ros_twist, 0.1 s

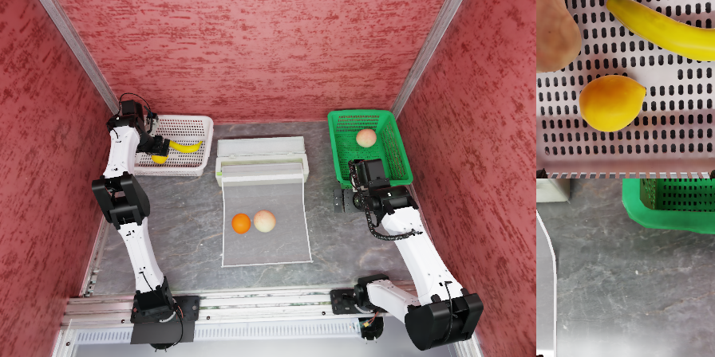R 264 -275 182, 46 0 -89, 2 -100 1, 90. L 531 393 113, 34 3 -94, -11 -99 -8, 84. Camera -115 -1 948, 52 -2 -85, -4 -100 0

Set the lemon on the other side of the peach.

right_twist: {linear: {x: 0.000, y: 0.000, z: 0.000}, angular: {x: 0.00, y: 0.00, z: 0.00}}
right_gripper: {position: 0.091}
left_twist: {linear: {x: 0.000, y: 0.000, z: 0.000}, angular: {x: 0.00, y: 0.00, z: 0.00}}
left_gripper: {position: 0.083}
